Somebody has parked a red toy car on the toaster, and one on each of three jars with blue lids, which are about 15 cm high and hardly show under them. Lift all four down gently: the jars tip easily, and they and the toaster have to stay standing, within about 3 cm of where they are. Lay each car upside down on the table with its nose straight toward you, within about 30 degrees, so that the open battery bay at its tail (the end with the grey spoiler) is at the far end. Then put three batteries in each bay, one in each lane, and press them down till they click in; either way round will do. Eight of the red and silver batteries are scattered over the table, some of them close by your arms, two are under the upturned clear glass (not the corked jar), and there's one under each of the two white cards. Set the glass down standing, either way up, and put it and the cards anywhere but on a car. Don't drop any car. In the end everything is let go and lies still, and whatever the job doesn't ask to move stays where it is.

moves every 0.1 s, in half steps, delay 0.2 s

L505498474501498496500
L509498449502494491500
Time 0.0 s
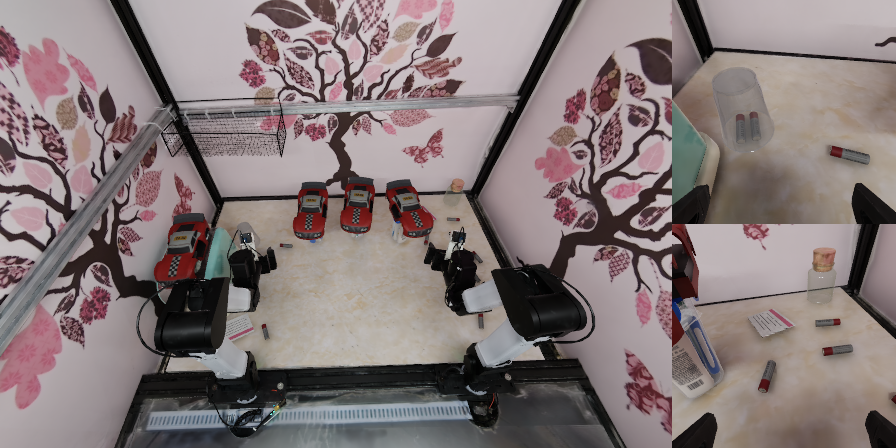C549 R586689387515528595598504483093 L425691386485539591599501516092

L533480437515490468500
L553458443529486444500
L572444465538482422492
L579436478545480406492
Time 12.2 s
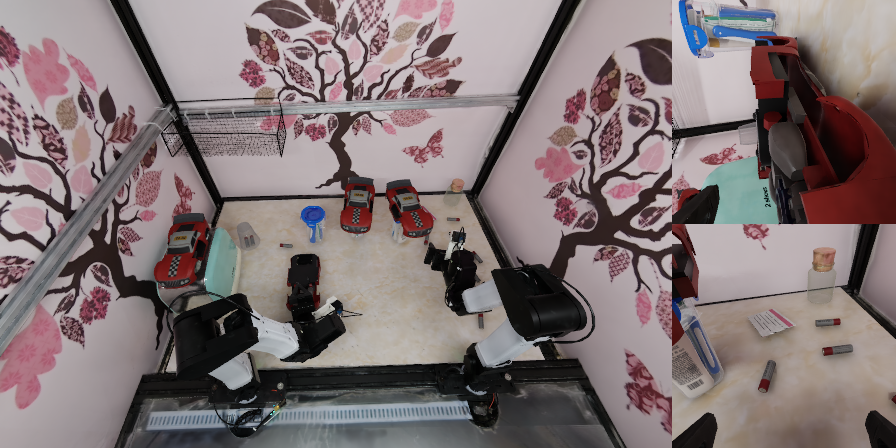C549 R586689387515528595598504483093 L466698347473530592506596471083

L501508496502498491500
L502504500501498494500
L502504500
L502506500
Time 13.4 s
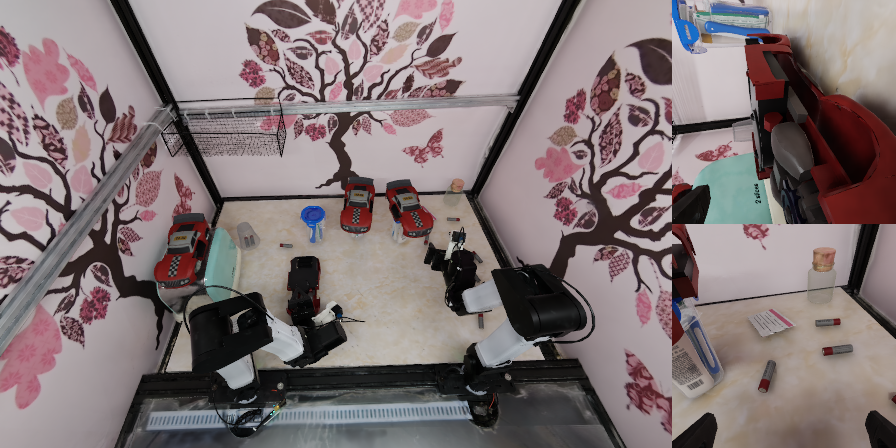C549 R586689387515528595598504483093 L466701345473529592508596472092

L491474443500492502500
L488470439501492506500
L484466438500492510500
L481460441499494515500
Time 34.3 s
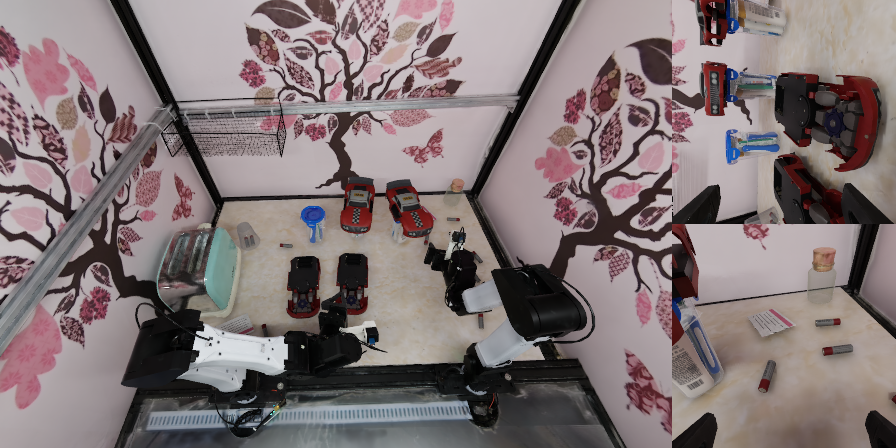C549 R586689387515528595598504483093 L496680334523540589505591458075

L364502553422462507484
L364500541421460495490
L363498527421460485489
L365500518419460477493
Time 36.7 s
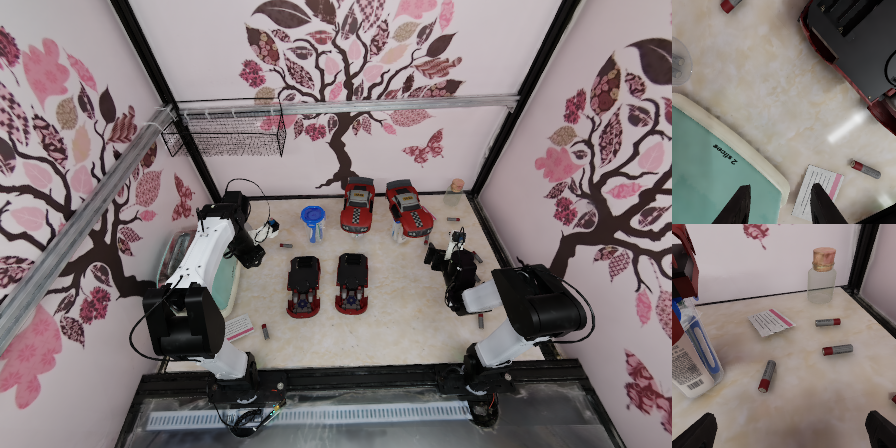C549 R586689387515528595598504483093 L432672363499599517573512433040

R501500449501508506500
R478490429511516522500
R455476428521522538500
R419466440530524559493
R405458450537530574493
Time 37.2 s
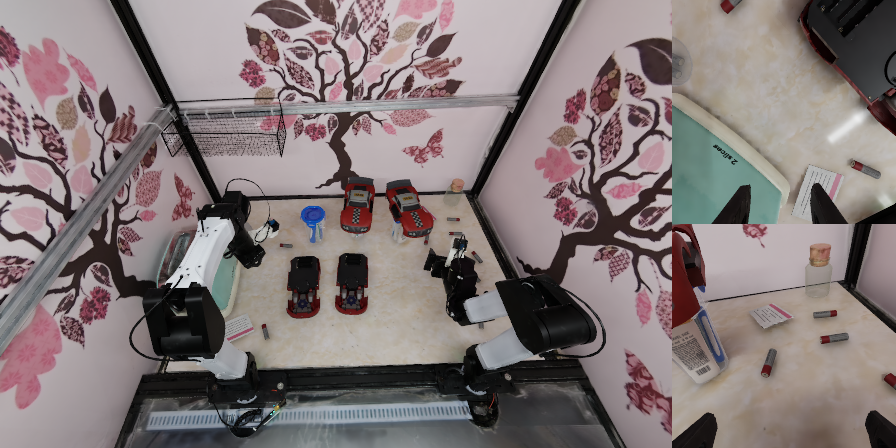C549 R583689379515528595598508482093 L432672363499599517573512433040

R392456459539532583492
R391460463538534588500
R388456478537534594495
R384452487536532598500
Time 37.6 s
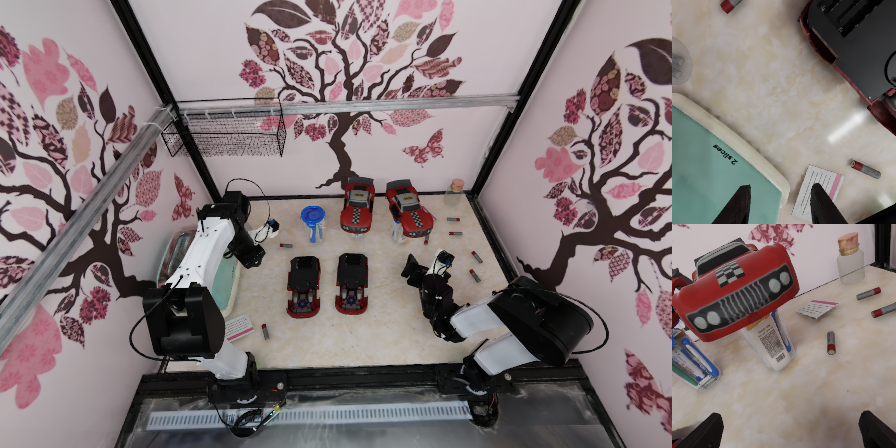C549 R560686371510519598591539483084 L432672363499599517573512433040

R383454500533528601500
R380460506531524602500
R379466517526518599500
R376470524526514597500
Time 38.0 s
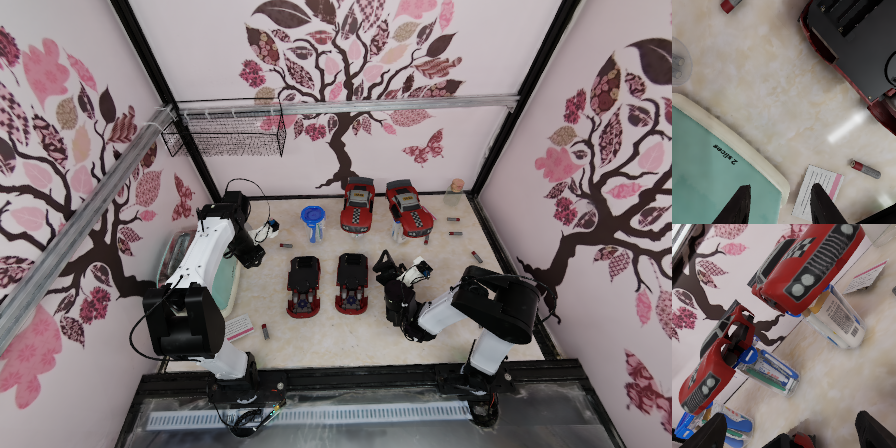C549 R536679370511508599562578487080 L432672363499599517573512433040

R387472527521510585500
R398478529517506574500
R433488538511504551500
R458498548507504531500
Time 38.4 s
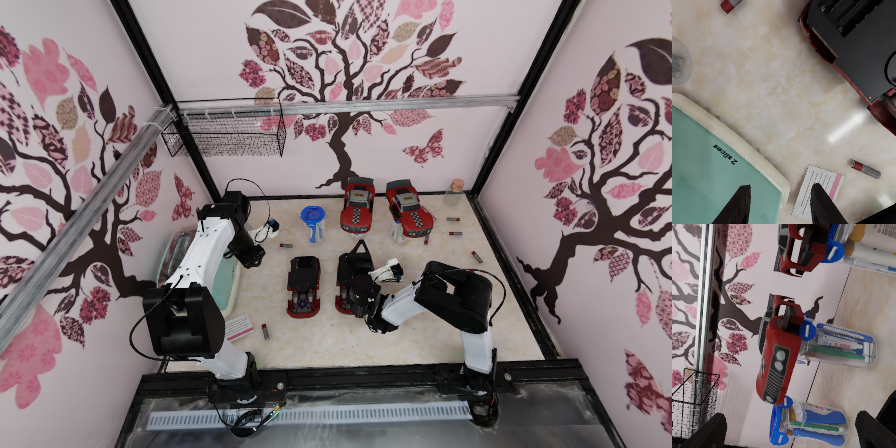C549 R514672375513500599518598497080 L432672363499599517573512433040

R486508548501504514500
R502510545
R505512530
R497514515497500495500
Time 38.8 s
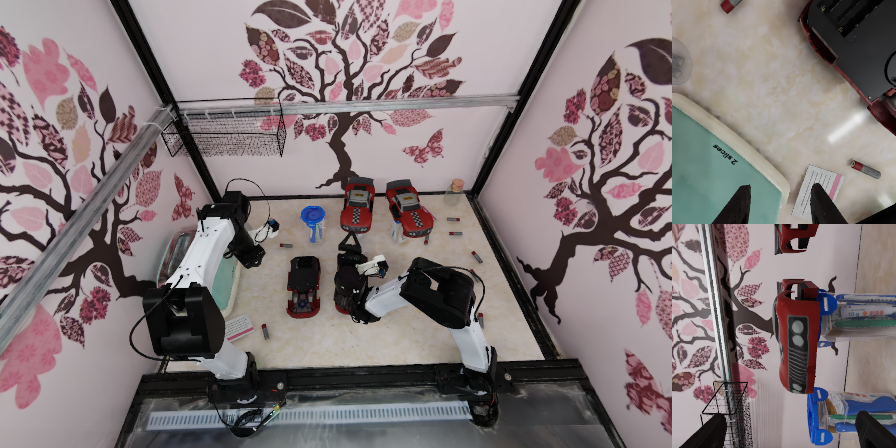C549 R507669381515498599498600503080 L432672363499599517573512433040

R491514506496498493500
R491514506496498493500
R493516506496498493500
R493516504496498493500
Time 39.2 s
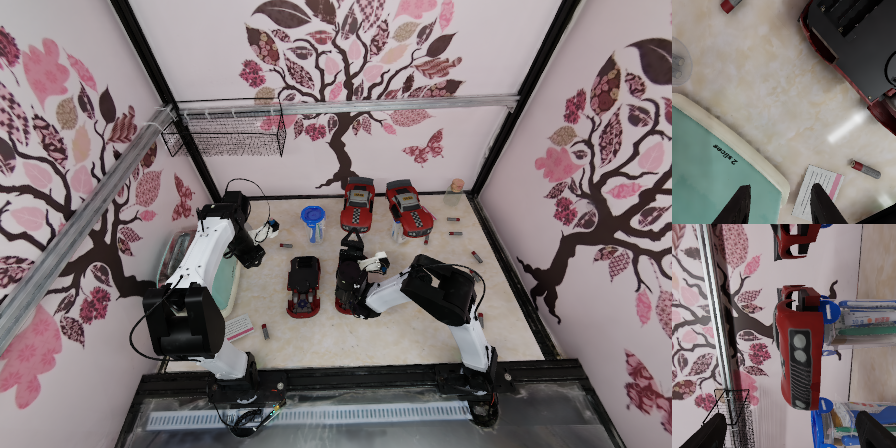C549 R508669383516498599496600503080 L432672363499599517573512433040

R493514504496498493500
R497508503497500495500
R498504502
hold
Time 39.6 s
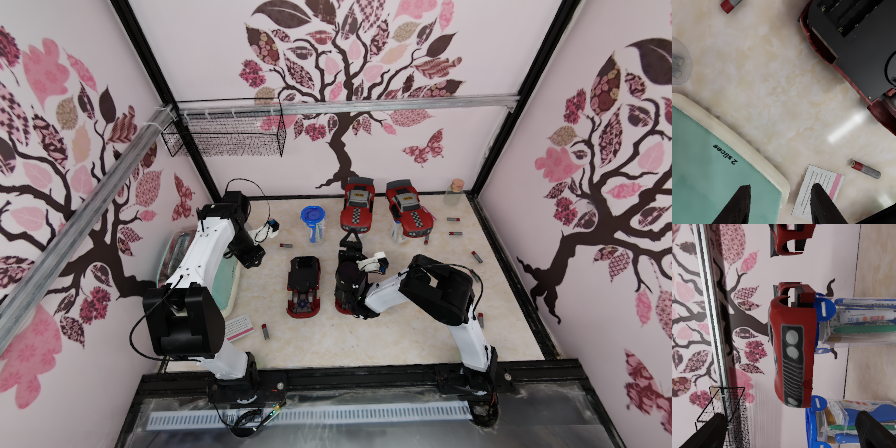C549 R508671384516498599499600502080 L432672363499599517573512433040

hold
hold
hold
R504498520500498500500
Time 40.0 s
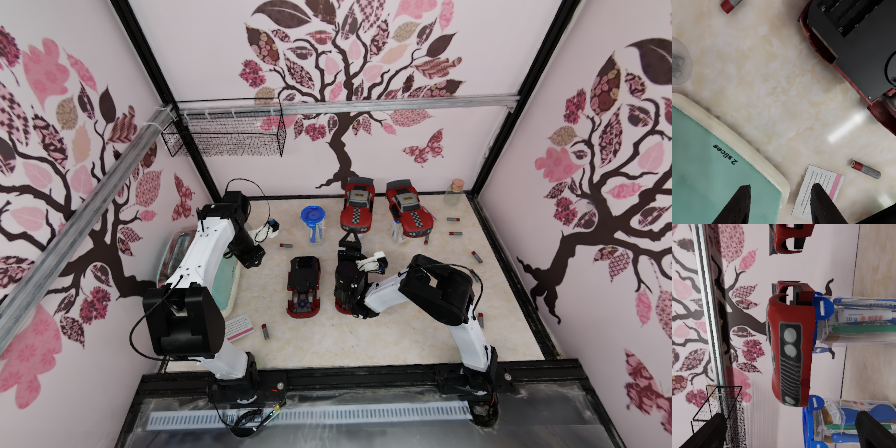C549 R507671384515499599500600501080 L432672363499599517573512433040

R509498539
R513496557
R512498565
R508500564
R504500563
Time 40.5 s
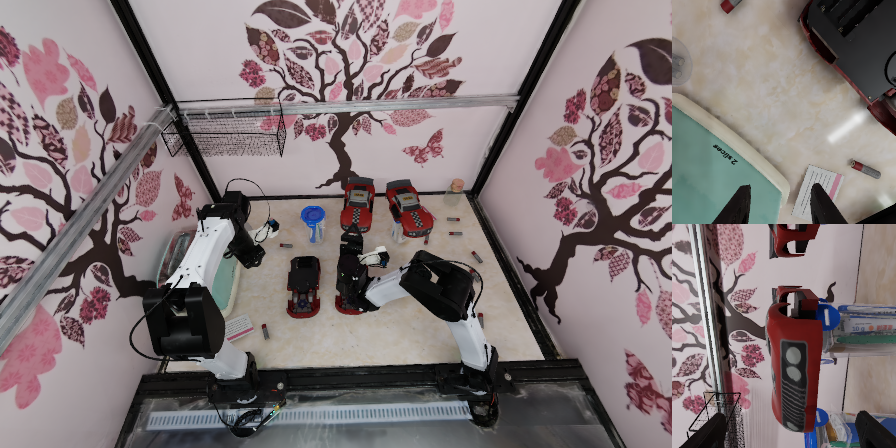C549 R509670390516499599500600501080 L432672363499599517573512433040

R502498555
R501498549
R500498535500496500500
R499500525502498502500
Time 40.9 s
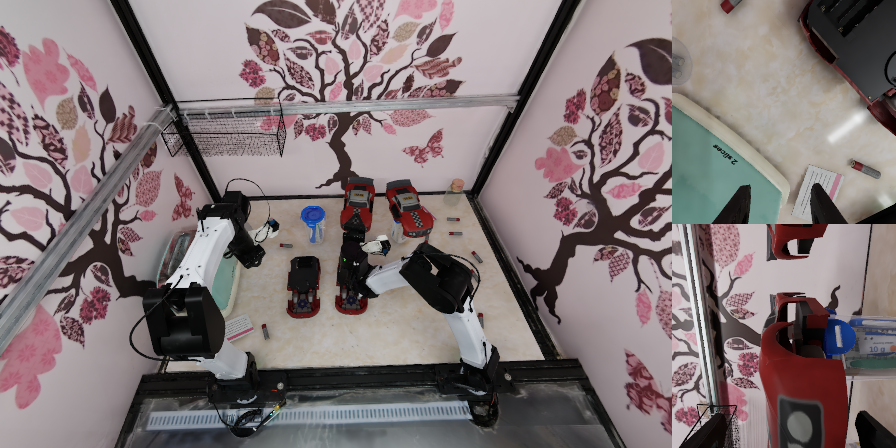C549 R511670400516499599500600501080 L432672363499599517573512433040

R499500515
R500498510
R501494506
R501492504
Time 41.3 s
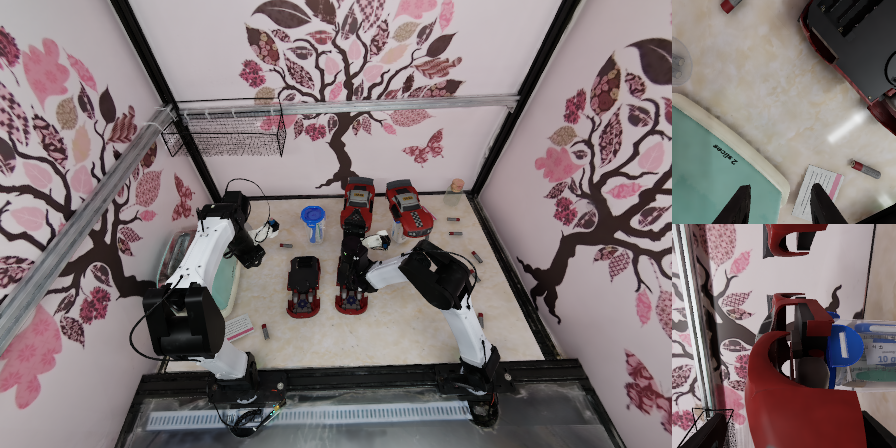C549 R512671404516499599501600501080 L432672363499599517573512433040

R500492502502500502460
R498492502502500502460
R500492500502500502460
R500494500502500502460
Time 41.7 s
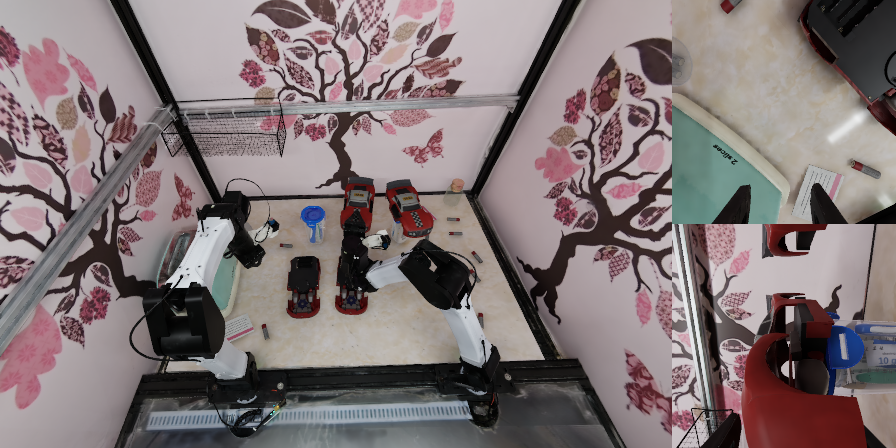C549 R512671405516499599500600501052 L432672363499599517573512433040

R500492500502500502465
R500494500502500502465
R500494500502500502465
R500482500500500500490
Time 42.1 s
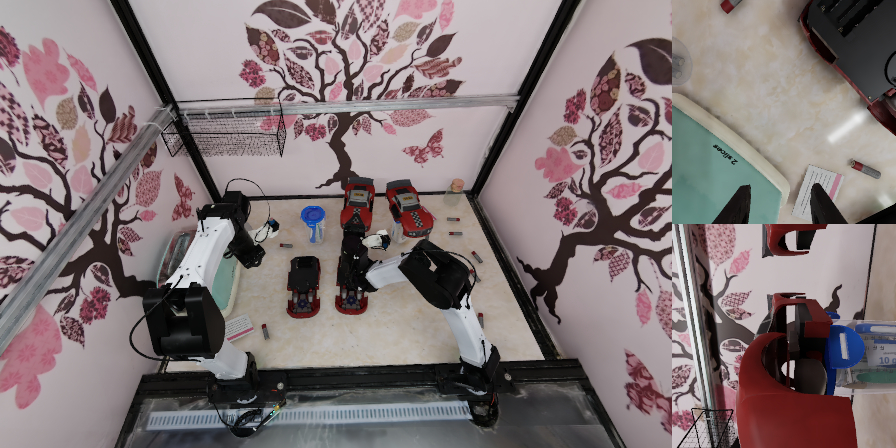C549 R512671405516499599500600501036 L432672363499599517573512433040

R500472500
R500456500
R502440500
R503432497
R503426497503500505490
R503430497506500509490
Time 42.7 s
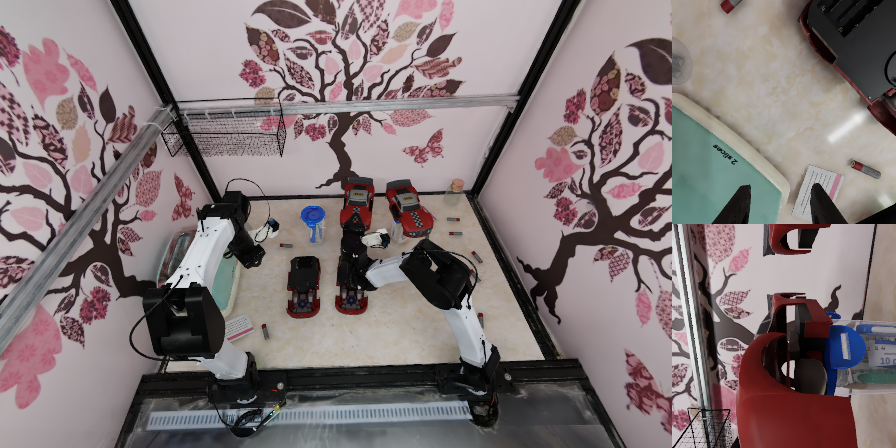C549 R511670405516501599503600499036 L432672363499599517573512433040

R503432497508500510490
R503434497511500514490
R503434497511500514490
R503434497511502514490
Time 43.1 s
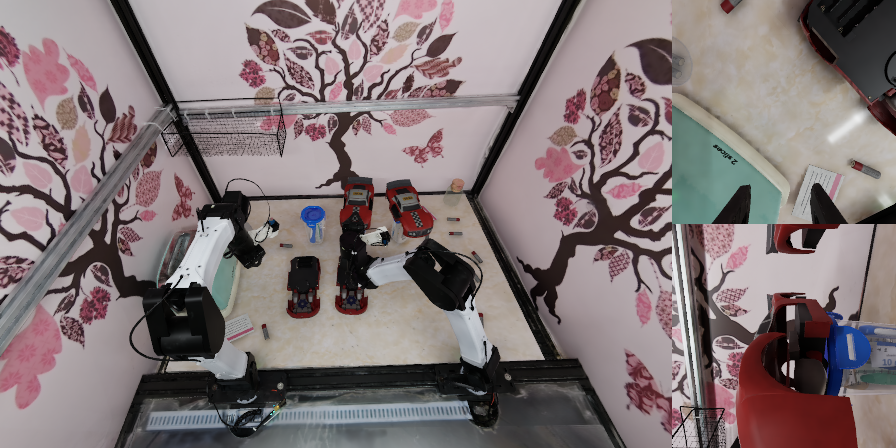C549 R511670405515503599506600496036 L432672363499599517573512433040

R503434497511502514490
R503438497511502514490
R503450497511500512490
R503474497506500507490
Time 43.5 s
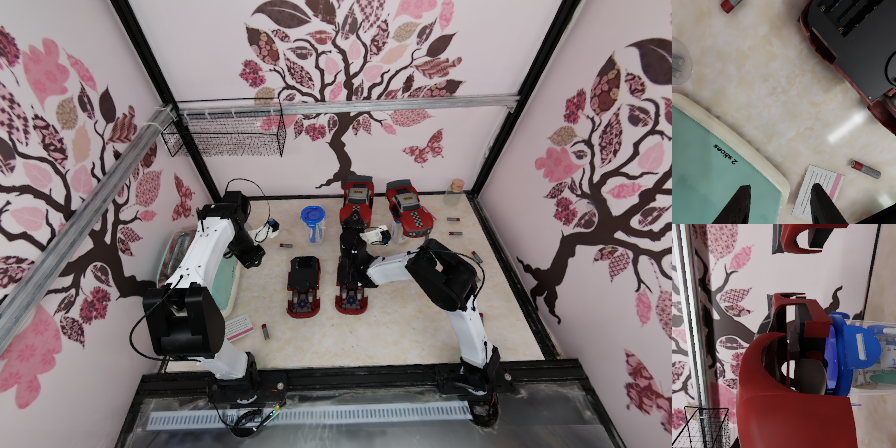C549 R511666405515502599504600498036 L432672363499599517573512433040

R502496498
R500508500
R500508500
R500508500
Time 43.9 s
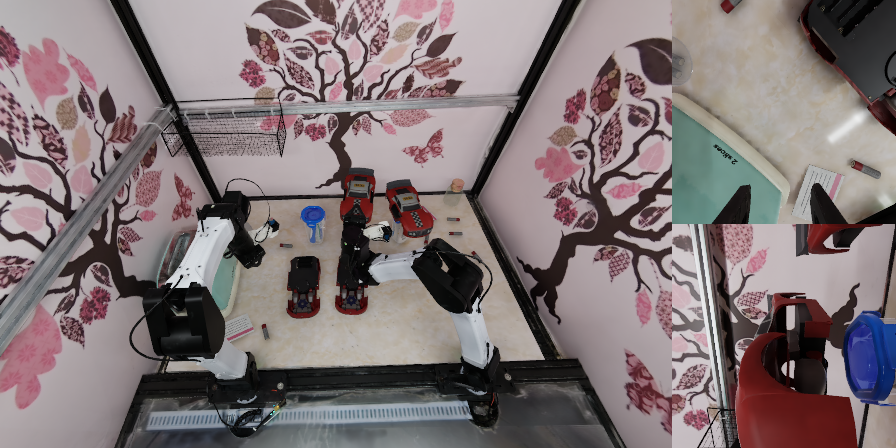C549 R512660405515499599500600502036 L432672363499599517573512433040

R500508500
R500508500
R500508500
R500508500
R500508500
R500508500
R500508500
R500508500
R500508500
R500508500
R500508500
R500508500
R497502478492500475490
R494496454485502450490
R490484418476500421490
R485460389472496404490
R490438371475494397490
R504438370476494393490
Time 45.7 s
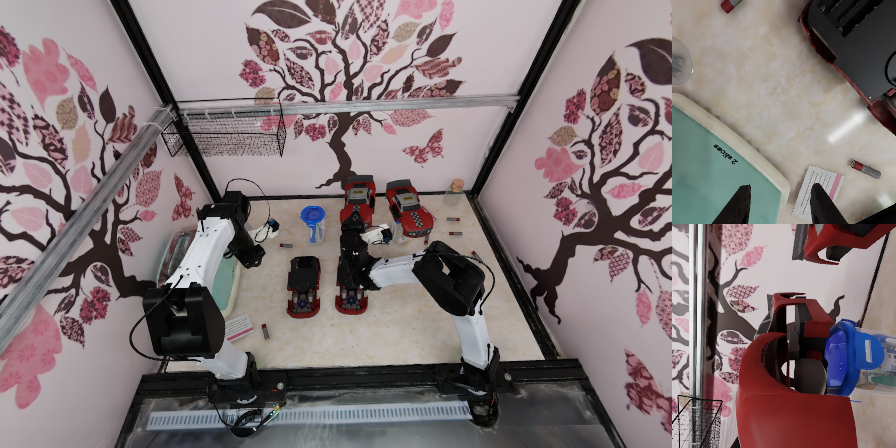C549 R511664399515503599523597493036 L432672363499599517573512433040

R527458373477498386490
R544480375475498381490
R562496375476498376490
R575500377478496376490
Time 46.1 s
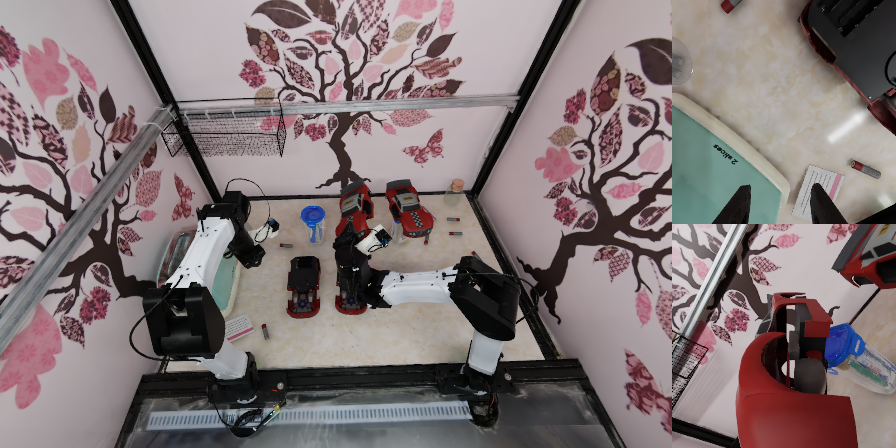C549 R508654378509506599563577489036 L432672363499599517573512433040

R585512387481494377490
R587524396481492377490
R586540409481490377490
R584552416480490375490
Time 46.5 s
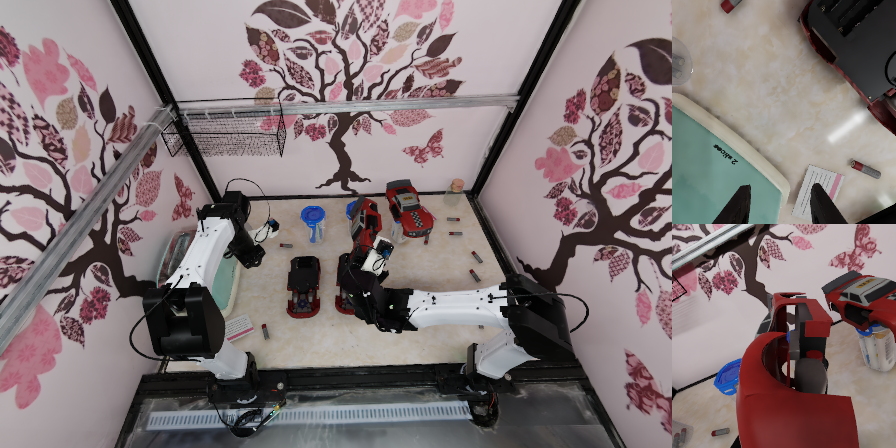C549 R516653359505512599594534491036 L432672363499599517573512433040

R581560424482488375490
R583562432485488376490
R579554441488486382490
R572552447488484384490
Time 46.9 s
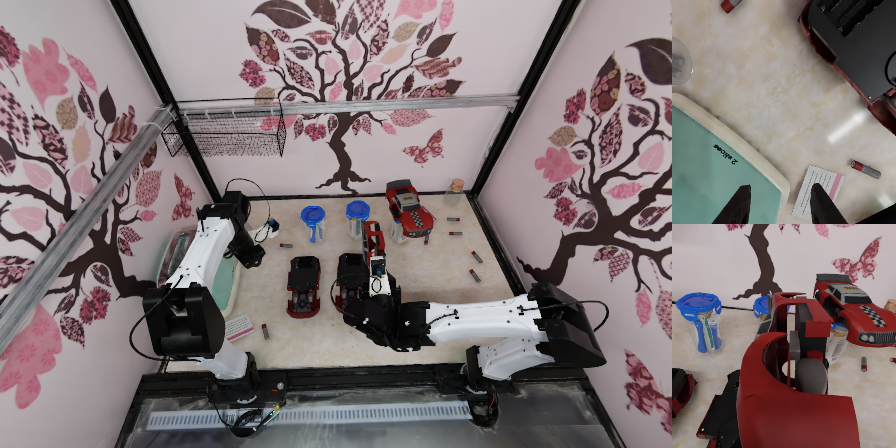C549 R523662346502522598598482503036 L432672363499599517573512433040

R565554453486480382490
R562556457486478382490
R565548471488474382490
R570548482491468377490
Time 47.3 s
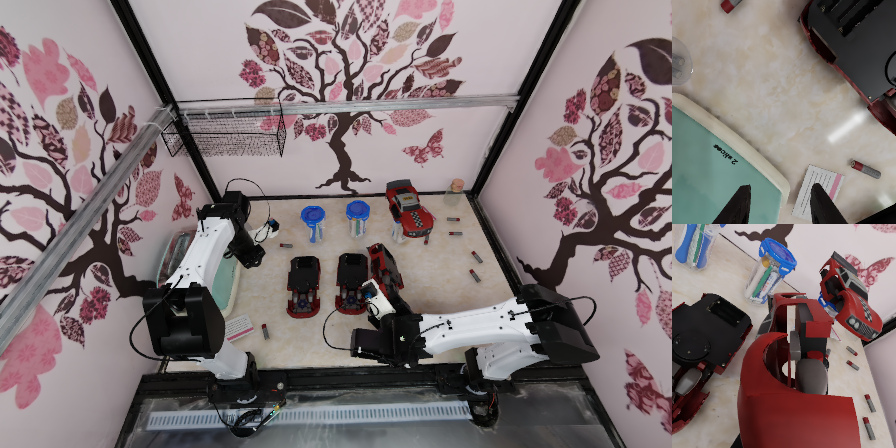C549 R531673337504532595577439518036 L432672363499599517573512433040

R580536511495468384490
R581520533497468394490
R574490557501472422490
R567470569508478443490
